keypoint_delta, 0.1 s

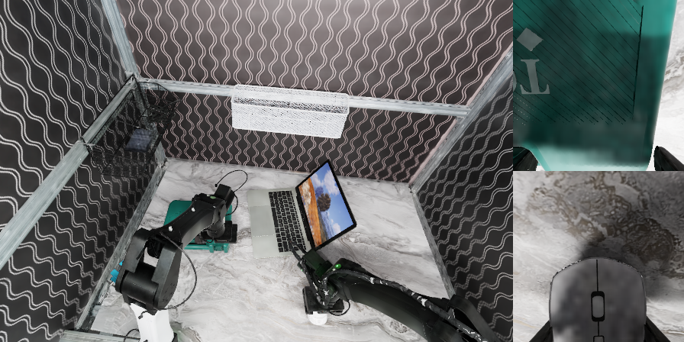R 213 846 219, -3 100 -2, 100 3 5, 58. L -105 819 421, 0 99 11, 100 0 0, 88. Camera 876, 3 74 68, 100 -3 0

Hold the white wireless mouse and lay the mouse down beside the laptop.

R533497513489493503476503502 L500500500505500501496500501
